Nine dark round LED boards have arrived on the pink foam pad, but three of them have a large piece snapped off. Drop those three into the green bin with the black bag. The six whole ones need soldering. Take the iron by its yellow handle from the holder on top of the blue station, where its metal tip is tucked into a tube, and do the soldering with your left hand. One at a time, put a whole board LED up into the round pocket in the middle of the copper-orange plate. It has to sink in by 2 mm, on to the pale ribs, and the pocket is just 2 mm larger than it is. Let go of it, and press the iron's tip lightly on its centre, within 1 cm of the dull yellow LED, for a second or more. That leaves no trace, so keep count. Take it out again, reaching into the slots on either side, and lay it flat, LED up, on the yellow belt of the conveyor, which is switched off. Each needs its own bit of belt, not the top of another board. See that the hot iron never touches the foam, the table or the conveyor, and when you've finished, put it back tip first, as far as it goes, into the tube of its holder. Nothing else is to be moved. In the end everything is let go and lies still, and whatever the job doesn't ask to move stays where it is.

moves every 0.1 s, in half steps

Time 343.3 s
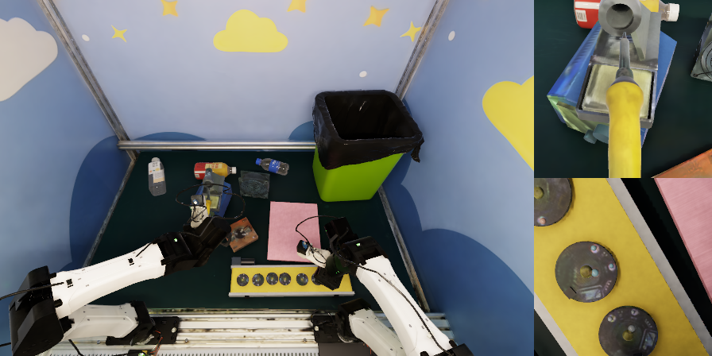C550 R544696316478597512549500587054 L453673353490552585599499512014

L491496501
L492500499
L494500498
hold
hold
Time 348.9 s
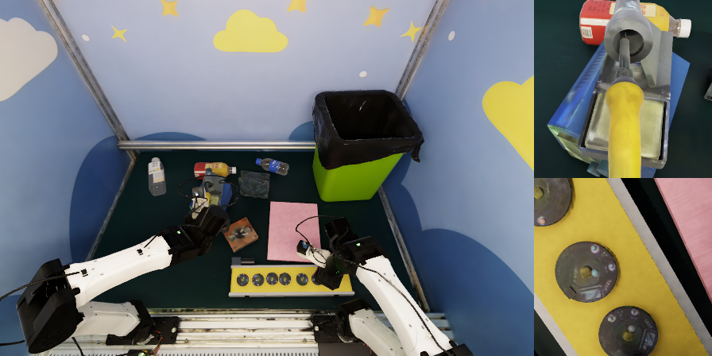C550 R544696316478597512549500587054 L451675362487550586599501514014

L505500504
L506500502
L506498502
L504498501
L504498501
L504498501
hold
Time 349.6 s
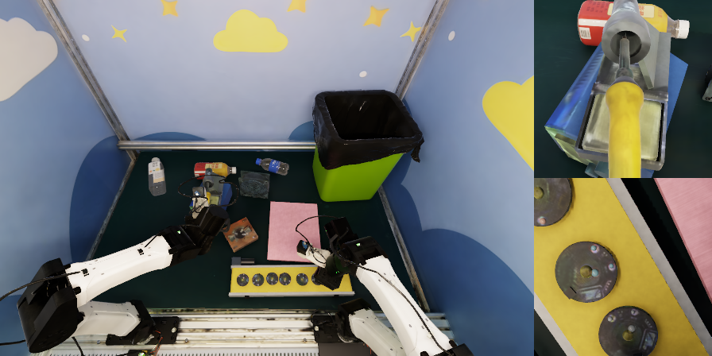C550 R544696316478597512549500587054 L451675362488550586599500514014

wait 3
L501500503
L500500504
L502502507
L501502509
L498502510
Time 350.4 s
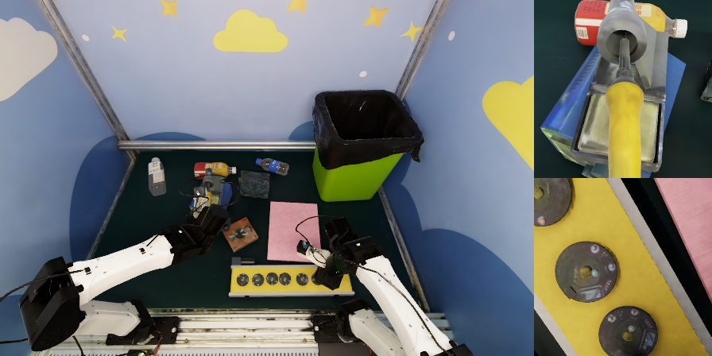C550 R544696316478597512549500587054 L452675363488550586599500514014

L498500510
L498500510
L500500511
L500500511
L500500511
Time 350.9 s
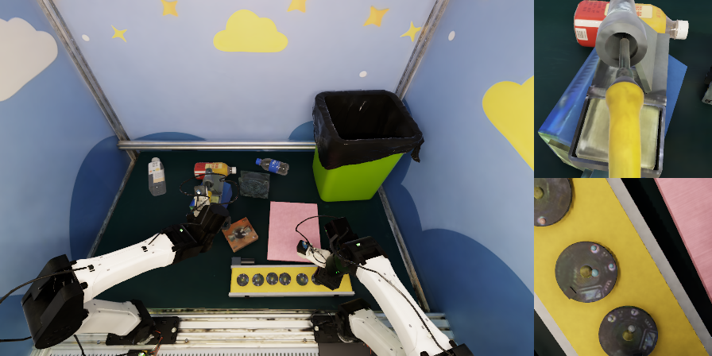C550 R544696316478597512549500587054 L451676364488550586599501514014

L498500510
L498500510
L498500510
L498500510
L499500508
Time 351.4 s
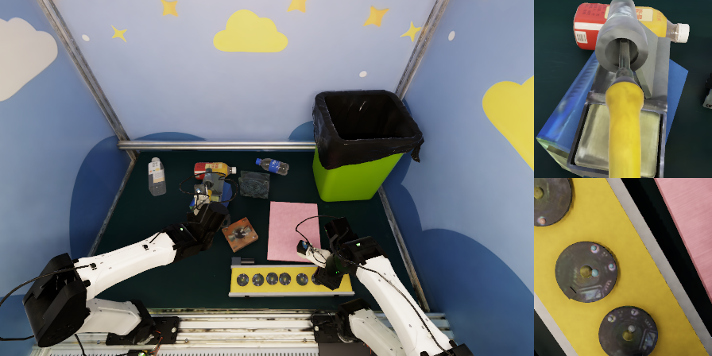C550 R544696316478597512549500587054 L451676366488549586599500514014

L500500506
hold
hold
hold
L500500504
L500500506
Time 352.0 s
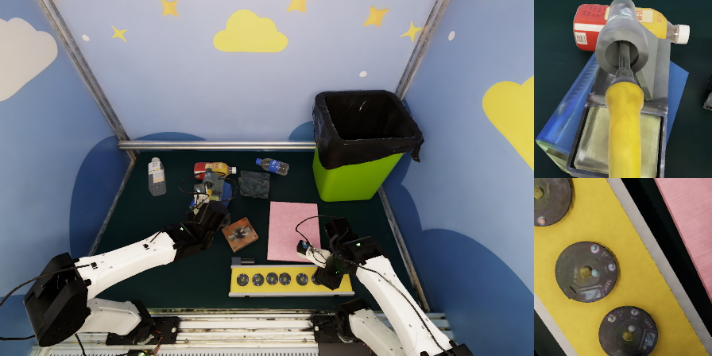C550 R544696316478597512549500587054 L451676367488549586599500514014

L499500508
L499500508
L501500509
L501500509
L503500508
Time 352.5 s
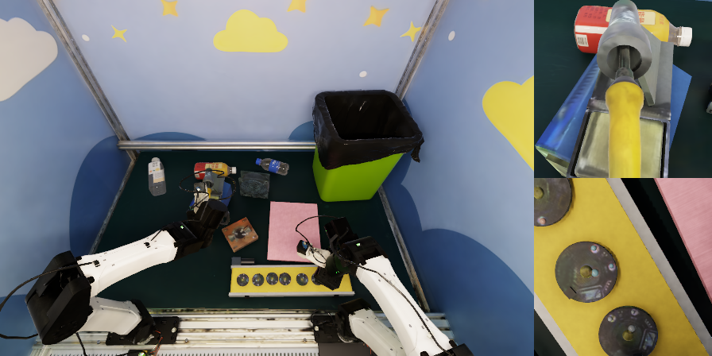C550 R544696316478597512549500587054 L450677368487549586599500515014

L502498507
L502498507
L502498507
L503500510
L503500510
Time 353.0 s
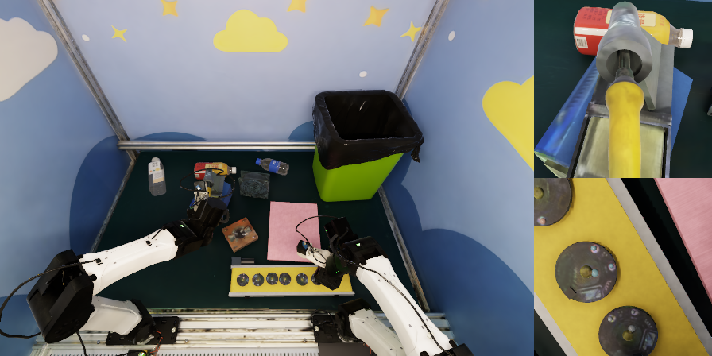C550 R544696316478597512549500587054 L450677370487549586599500514014

L502498507
L503498503
L504498501
L504498501
L504498501
L504498501
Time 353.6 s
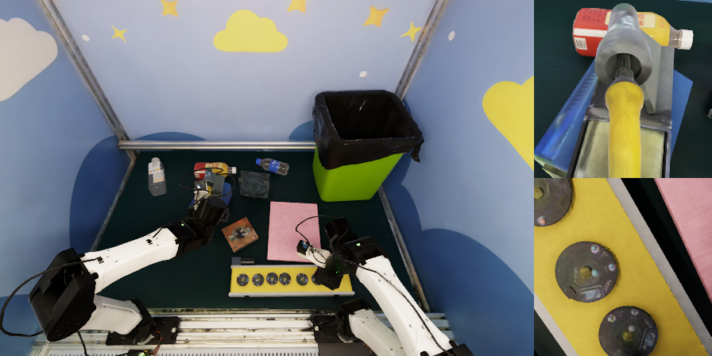C550 R544696316478597512549500587054 L450677370487549586599500514014

hold
hold
hold
L498500499
L497502501502502501490
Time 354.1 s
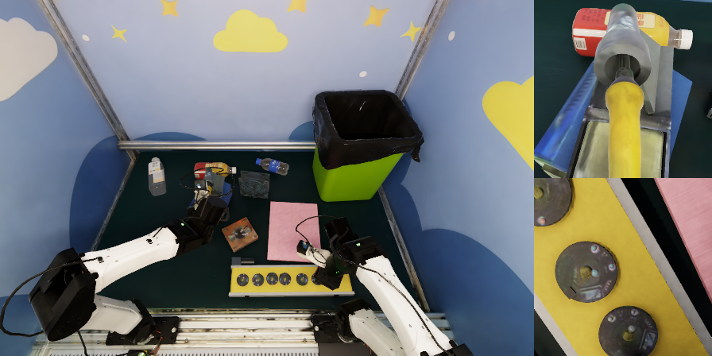C550 R544696316478597512549500587054 L450677371487549586599500514014

L497504503
L496504505
L497504507
L496504509
L498506510
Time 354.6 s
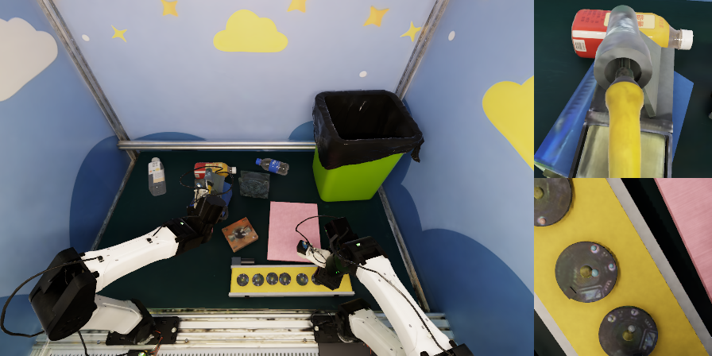C550 R544696316478597512549500587054 L450677372488549586599501513014

L498504510
L498504510
L498504512
L498504512
L498504512
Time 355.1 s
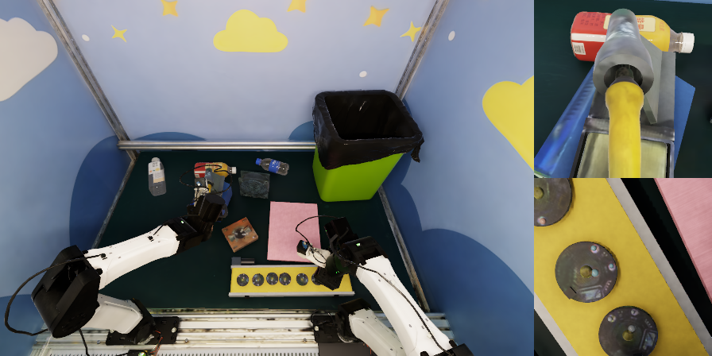C550 R544696316478597512549500587054 L450678373488549586599501513014

L498504512
L499504513
L499502508
L500502506
hold
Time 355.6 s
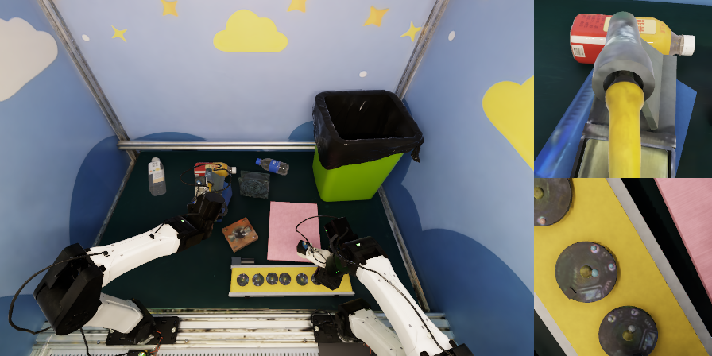C550 R544696316478597512549500587054 L449678375488549586599501513014

hold
L499500504
L500498506
L499498508
L498498510
L498500510
L498500510
L498500510
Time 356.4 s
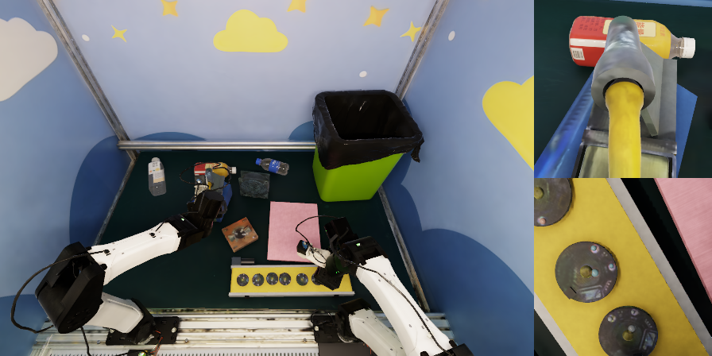C550 R544696316478597512549500587054 L449678376488549586599501513014

L498500510
L499500508
L499500508
L499500508
L500500506
L500500506
L500500506
L500500506
L500500506
L496500505501502498490
L494500504501504498490
L492500503501506498490
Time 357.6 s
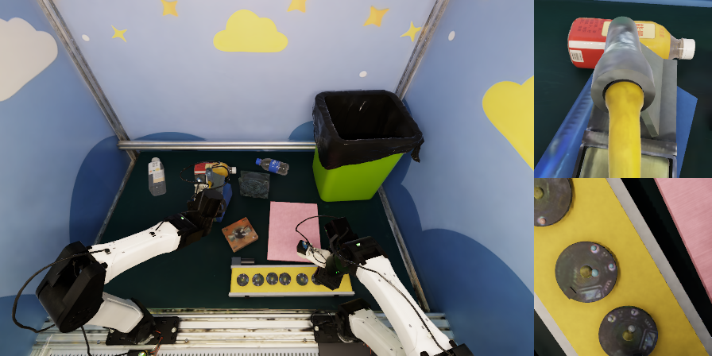C550 R544696316478597512549500587054 L449678377489549586599501512014

L491500501501508498490
L490500498501510498490
L489500496501510498490
L488502493501510498490
L488502491501510498490
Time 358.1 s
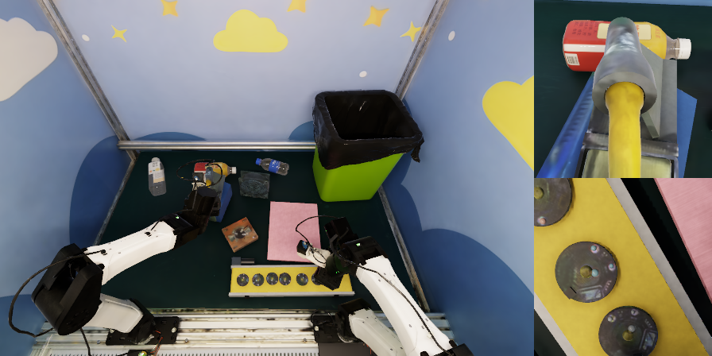C550 R544696316478597512549500587054 L448678378494550586600500507014

L489502489503510499490
L489502489502510501490
L489502489502510501490
L486502491500510500490
L486502491500510500490
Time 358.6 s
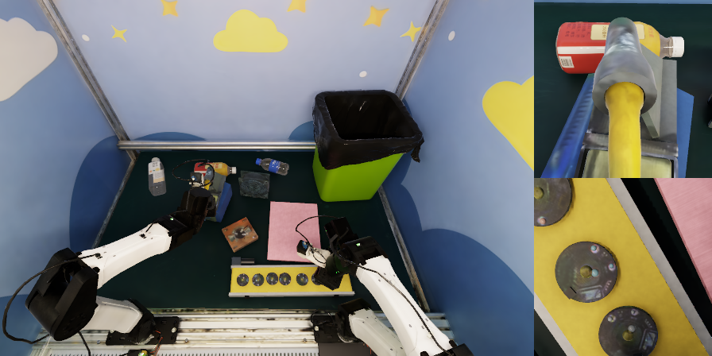C550 R544696316478597512549500587054 L446678378499550587600500501014

L486502491502510501490
L487502489502510501490
L487502489502510501490
L487502489502508501490
L486502491502508501490
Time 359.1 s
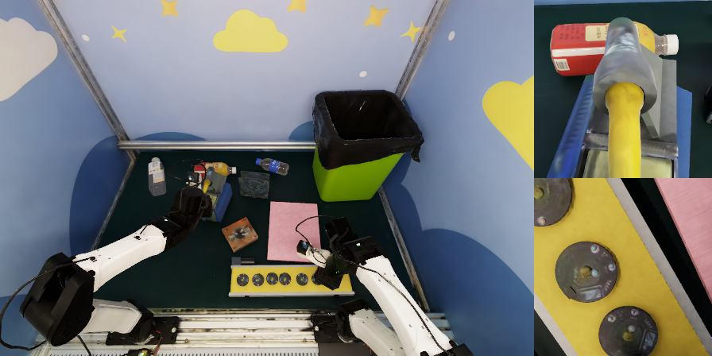C550 R544696316478597512549500587054 L445678378504550587600500496014

L486502491502508501490
L486502491503510499490
L487502489502506501490
L489502489
L491502490
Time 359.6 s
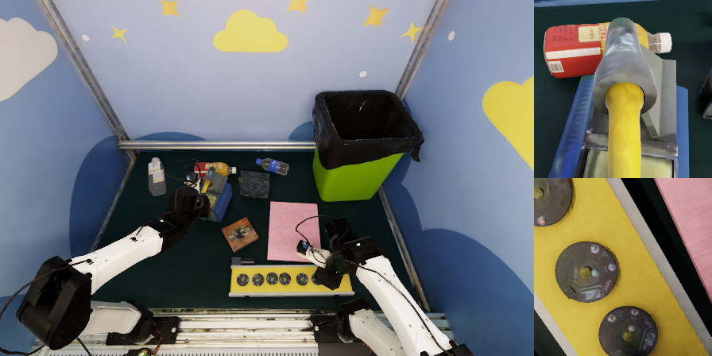C550 R544696316478597512549500587054 L444677378509550586600500490014

L490502492
L490502492
L490502492
L490502492
L490502492
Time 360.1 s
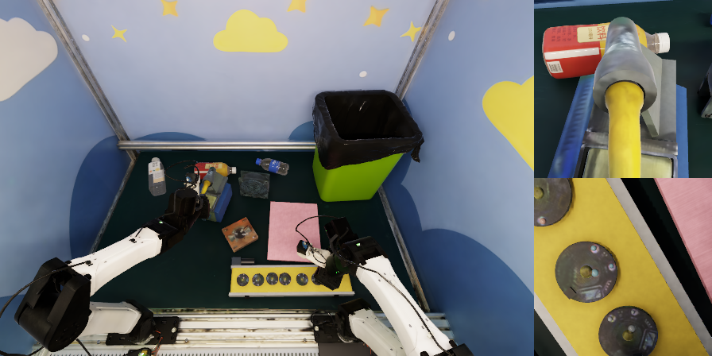C550 R544696316478597512549500587054 L444678377509549587599500489014

L491502495
L493500497
L494500500
L494500500
L494500500
L494500500
L494500500
L494500500
L494500500
L494500500
L496502500
L496502500
L496500500
L496500500
L496502500
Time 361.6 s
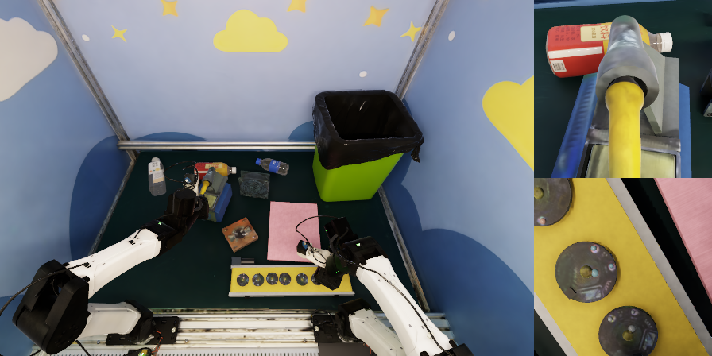C550 R544696316478597512549500587054 L443677377509549587600500490014

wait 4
L502502501
L504500500
L506500500498498499490
L508498501
L508498501
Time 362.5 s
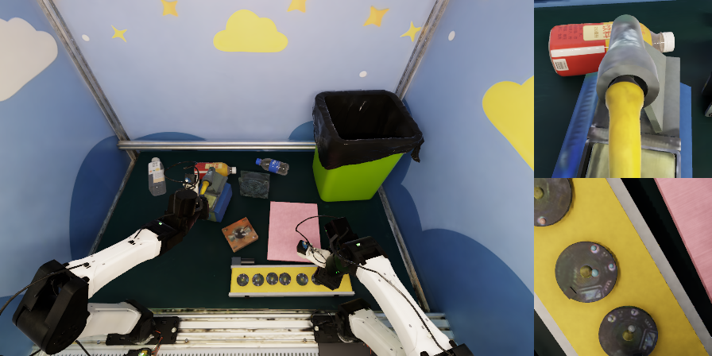C550 R544696316478597512549500587054 L443677377508549587600500491014

L507498503
L505498504
L505498504
L505498504
L505498504
L505498504
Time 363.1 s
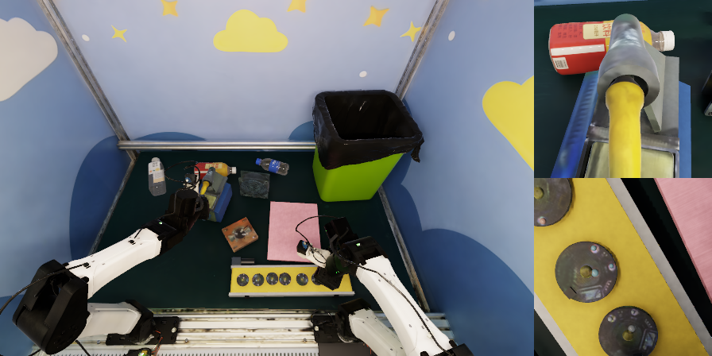C550 R544696316478597512549500587054 L444677376507550586600500492014

L505498504
L505500504
L505498504
L503498503
L504498501
hold
L506496502500500500490
L510494502498498499490
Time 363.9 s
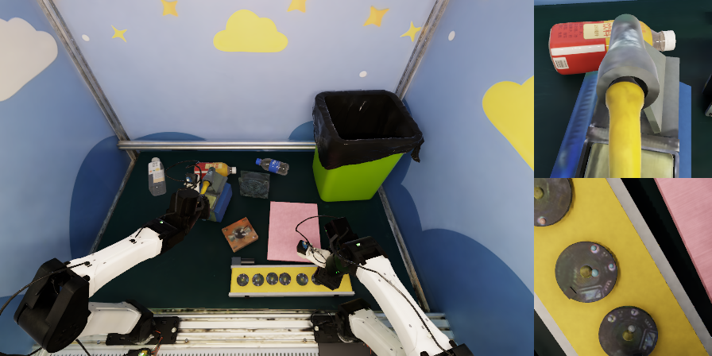C550 R544696316478597512549500587054 L444677377506550586600500492014

L510494502
L507494498
L505494498
L505494498
L505494498
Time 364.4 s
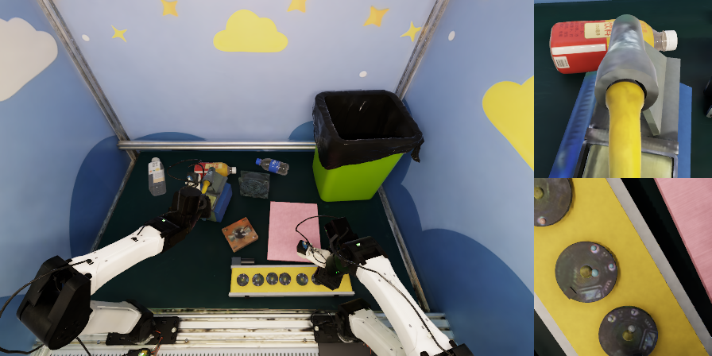C550 R544696316478597512549500587054 L444677377505551586600501494014

L505494498
L505494498
L503494497
L503496497
L503496497
L503496499
L503496499
L503496499
L503496499
L501496498
L501496498
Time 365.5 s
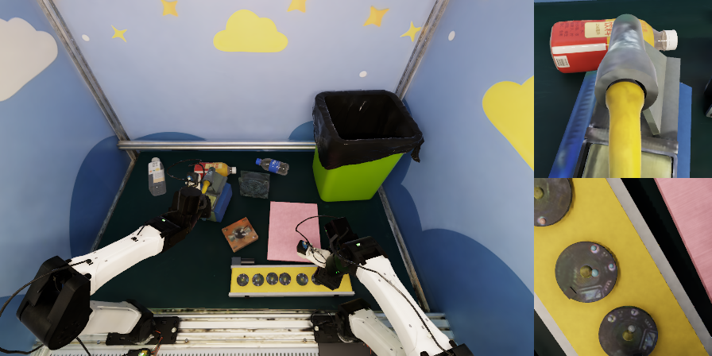C550 R544696316478597512549500587054 L444677377505551586600501494014

L503496499
hold
L502496501
hold
hold
L504498501
L504498501
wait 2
L503496503
L505496504
L506496507
L506496507
L506496507
L506496507
L503496508
L503496508
L504498506
L507498505
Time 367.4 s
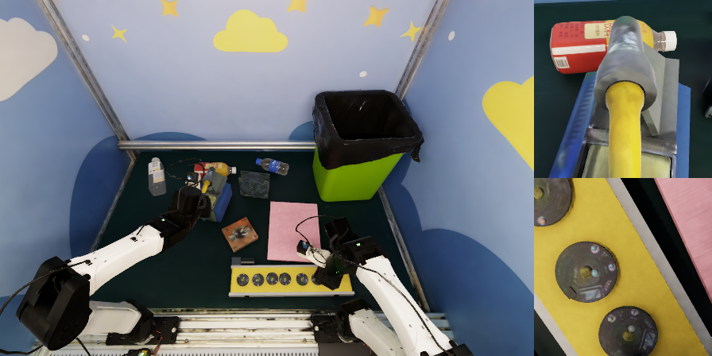C550 R544696316478597512549500587054 L445677377505551586600500494014

L505500504
L503500503
hold
hold
hold
L502498501500500500537
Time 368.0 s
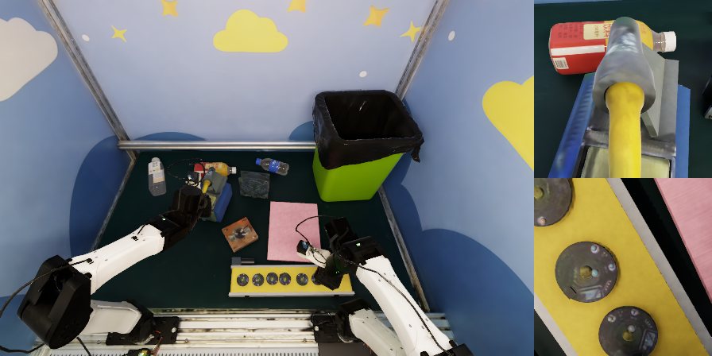C550 R544696316478597512549500587054 L445677378505551586600500494018

L502498501500500500537
L500500500500500500528
L497510497
L496516494494500504500
L497516492494500504500
L496496488494500504500
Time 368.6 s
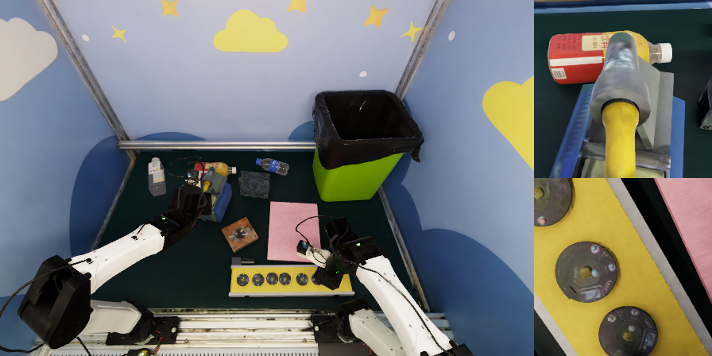C550 R544696316478597512549500587054 L445675379506549587600499494049

L494476481494500504500
L495446464
L495416447
L495414440
L490434443
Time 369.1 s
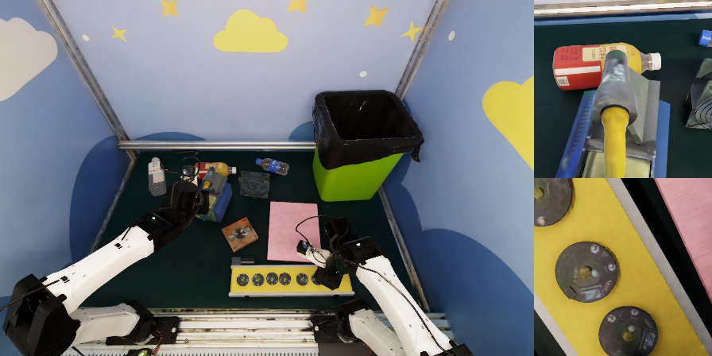C550 R544696316478597512549500587054 L446664373507548587600499492049

L486474458492496503500
L487502473490496505500
L487510484492496505500
L492504488497498503500
L495498492
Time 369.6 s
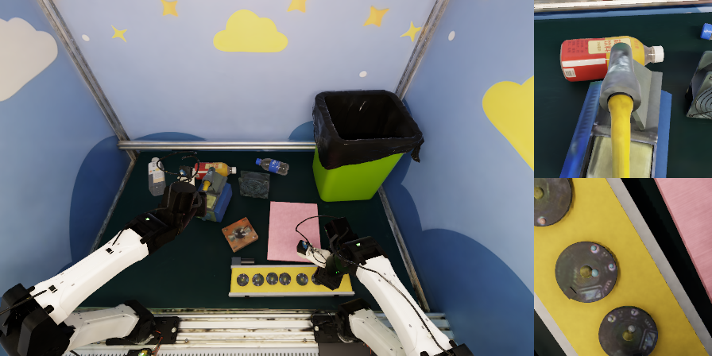C550 R544696316478597512549500587054 L445661369506551586600500493049

L495498492
L497496492
L496496494
hold
hold
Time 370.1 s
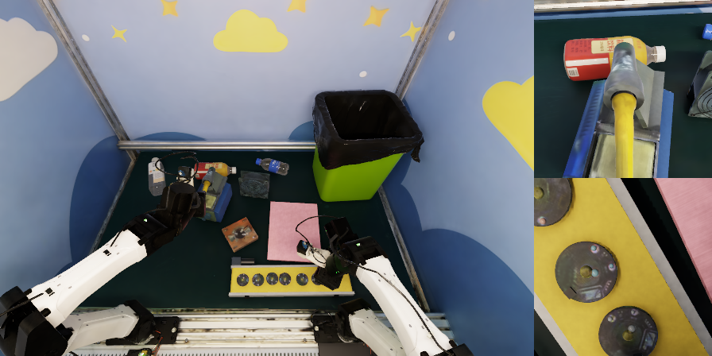C550 R544696316478597512549500587054 L444660368505551586600500494049

hold
hold
hold
hold
hold
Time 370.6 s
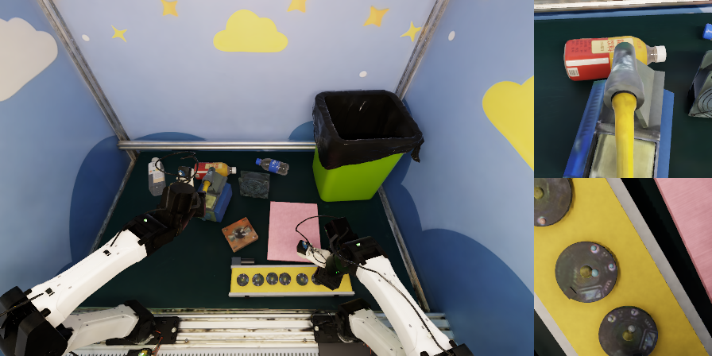C550 R544696316478597512549500587054 L444660368505551586600500494049

hold
hold
hold
hold
hold
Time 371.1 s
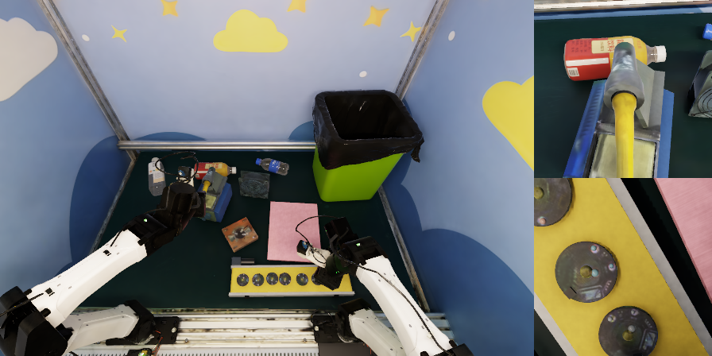C550 R544696316478597512549500587054 L444660368505551586600500494049

hold
hold
hold
hold
hold
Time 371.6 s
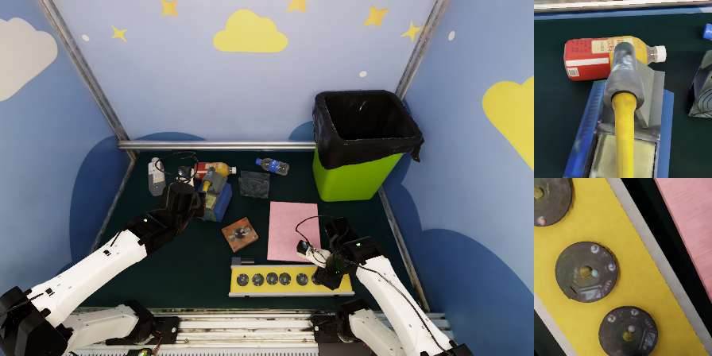C550 R544696316478597512549500587054 L444660368505551586600500494049

done
